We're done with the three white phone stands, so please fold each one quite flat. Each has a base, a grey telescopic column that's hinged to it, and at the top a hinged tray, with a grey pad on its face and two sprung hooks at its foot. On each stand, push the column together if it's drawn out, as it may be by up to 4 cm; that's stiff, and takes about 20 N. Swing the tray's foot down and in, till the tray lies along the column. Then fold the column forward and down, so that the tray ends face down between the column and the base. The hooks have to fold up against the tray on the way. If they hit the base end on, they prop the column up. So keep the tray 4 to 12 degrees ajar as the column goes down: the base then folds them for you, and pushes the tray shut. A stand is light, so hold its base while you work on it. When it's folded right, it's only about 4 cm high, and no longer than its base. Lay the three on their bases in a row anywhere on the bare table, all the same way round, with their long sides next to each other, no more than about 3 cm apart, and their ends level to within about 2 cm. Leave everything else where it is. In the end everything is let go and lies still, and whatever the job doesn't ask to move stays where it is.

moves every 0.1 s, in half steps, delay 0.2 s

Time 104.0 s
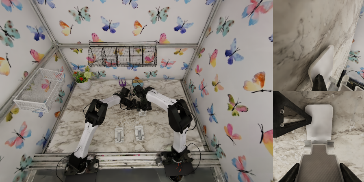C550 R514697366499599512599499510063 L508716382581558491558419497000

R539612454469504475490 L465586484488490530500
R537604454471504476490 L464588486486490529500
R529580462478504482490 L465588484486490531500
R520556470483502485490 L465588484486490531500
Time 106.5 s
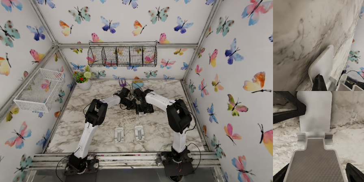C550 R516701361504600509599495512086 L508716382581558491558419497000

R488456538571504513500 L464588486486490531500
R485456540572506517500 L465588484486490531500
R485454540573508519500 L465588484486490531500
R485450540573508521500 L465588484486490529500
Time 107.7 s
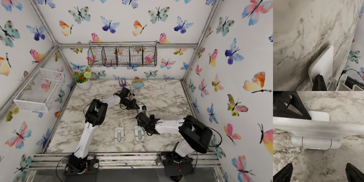C550 R517708356494570571598492516086 L508716382581558491558419497000

R483434541554512524500 L465588484486490531500
R480426544549512525500 L464588486486490529500
R487442540546510522500 L464588486488490530500
R493454535543508518500 L465588484486490531500
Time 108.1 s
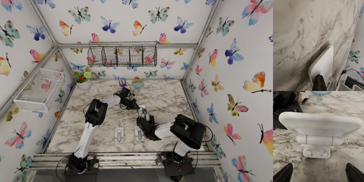C550 R516708358491551585599493514086 L508716382581558491558419497000

R494450531539508518500 L465588484486490531500
R493442527532508519500 L465588484486490531500
R492438523526508519500 L464588486488490530500
R497444518521510516500 L464588486488490530500
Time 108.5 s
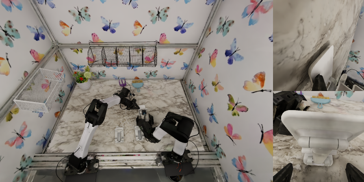C550 R515709362489539592599493514086 L508716382581558491558419497000

R500456515517510513500 L464588486486490531500
R501460513515510512500 L463588484486490531500
R499466510511506511500 L463588484486490531500
R498476508508504508500 L464588486488490530500
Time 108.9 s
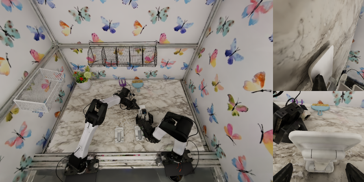C550 R514705363489533594599496513086 L508716382581558491558419497000

R497482503505502505500 L464588486486490529500
R497488503 L465588484486490531500
R498490501 L465588484486490531500
R496494501 L465588484486490531500
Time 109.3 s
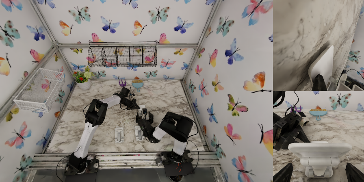C550 R514702364491529595600499510086 L508716382581558491558419497000

R496496501 L464588486488490530500
L464588486486490529500
L464588486486490531500
L465588484486490531500
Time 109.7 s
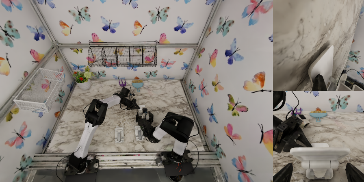C550 R514701364491528596600500510086 L508716382581558491558419497000

L465588484486490529500
L464588486486490529500
L464588486486490531500
L465588484486490531500
L465588484486490529500
R500502500498500499460 L464588486486490529500
R498502499500500500460 L465588484486490531500
R498502499500498500460 L465588484486490531500
R500502500500500500469 L465588484488490530500
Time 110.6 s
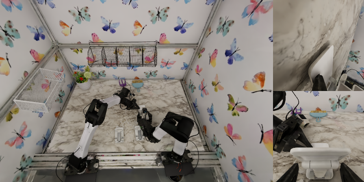C550 R514701364491528596600500510057 L508716382581558491558419497000

R500502500500500500479 L464588486486490529500
R498502499500498500494 L465588484486490531500
R498502499500498500495 L465588484486490531500
R498502499500498500495 L465588484486490531500
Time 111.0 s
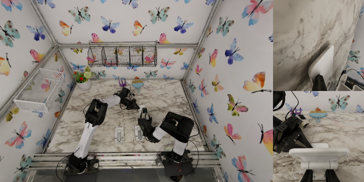C550 R514701364491528596600499509021 L508716382581558491558419497000

R498502499500498500495 L464588486486490529500
R498502499500498500506 L464588486486490531500
L464588486486490531500
L465588484486490531500
L465588484486490531500
L464588486486490529500
L464588486486490529500
L464588486486490531500
L465588484486490531500
R501498513484500500500 L465588484486490529500
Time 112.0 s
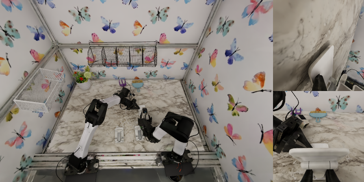C550 R514701364491528596600499509021 L508716382581558491558419497000

R502494523468500498500 L465588484486490531500
R500496531452500495500 L465588484486490531500
R500502531445500496500 L465588484486490531500
R501512527443502495500 L463588484486490531500
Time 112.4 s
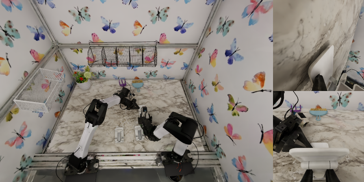C550 R514701366491535593599498511021 L508716382581558491558419497000

R501516521443502497500 L464588480486492529500
R502516515443502497500 L474564483488494522500
R505520512441504497500 L483542487492498514500
R504526507441504495500 L492518492494500507500
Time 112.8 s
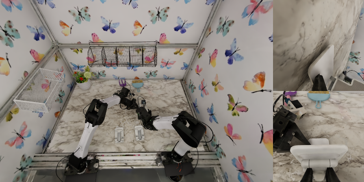C550 R514702371492559581599497512021 L508716383581559492559419497000

R505530505441504495500 L500496494498502499500
R506532500448504494500 L474482495
R508532494452504495500 L449464497
R509534490456504495500 L431446494
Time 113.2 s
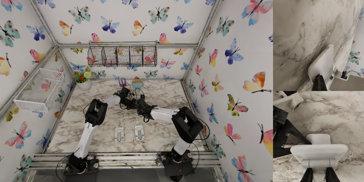C550 R513703374494578562599498512021 L508716383581559492559419497000

R512530485464504495500 L438444500
R513534481462504494500 L437438496512500503500
R514538477458502493500 L437442481519500505500
R515542475453502492500 L432446474521500508500
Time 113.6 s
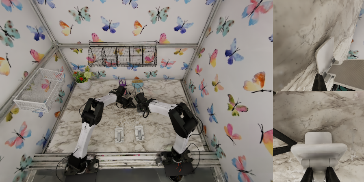C550 R513705376496587549599498512021 L499712383580559492560420500000

R515548473451502491500 L427446479530496512500
R516552471447502490500 L422450483540494515500
R516554469449504489500 L426458483539492517500
R518558470447504490500 L427458487542492519500
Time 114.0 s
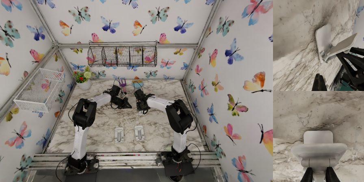C550 R513706378497593536599498512021 L489705377578562497562422496000

R518560470445504490500 L426458491546492521500
R519562468445504490500 L426462491544492522500
R519566466447504488500 L422462492543490524500
R520568464447506488500 L422460492543490524500
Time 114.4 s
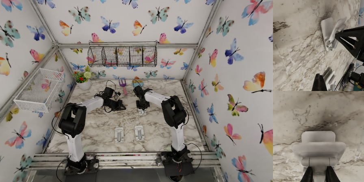C550 R513709379499598519599498513021 L478699370573568509568428487000

R520568464449506489500 L422464490539490525500
R523570459456506488500 L419464487538490527500
R527570451462506486500 L417464486538490529500
R528576449467506485500 L417468484536488528500
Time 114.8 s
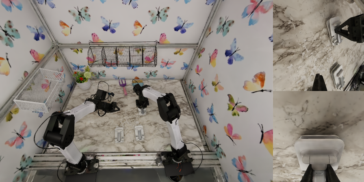C550 R513713380501600504599499514021 L468694366567571522574436480000

R528574449469506484500 L416466482534488530500
R528574449471506484500 L414466479531488531500
R530574450471506484500 L416470480529488532500
R523550461476504488500 L414472475526488534500
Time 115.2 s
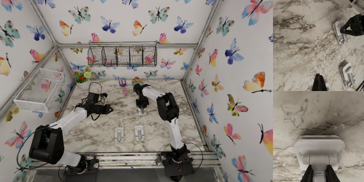C550 R513713380500600500599500513021 L456687361557573539582450475000

R516528471484504492500 L413476471524486535500
R510510478487504494500 L411478468521486537500
R510510478487504494500 L412476466519486536500
R510510478487504494500 L412476466519486538500
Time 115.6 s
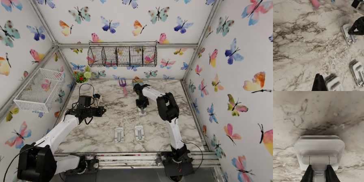C550 R513713380500600500599500513021 L444681356545572553590464474000

R510510478487504494500 L416480467516486535500
R510510478487504494500 L436490475509490529500
R510510478487504494500 L444494479505490526500
R510510478487504494500 L449498482504492524500
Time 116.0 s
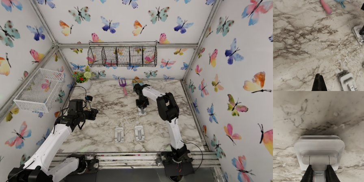C550 R513713380500600500599500513021 L433675351531571563595479477000

R509510480489504495500 L449494482505490522500
R509510480491502496500 L455492484507492520500
R511510482491502496500 L462494488506494518500
R511510482491500496500 L468498489504494518500
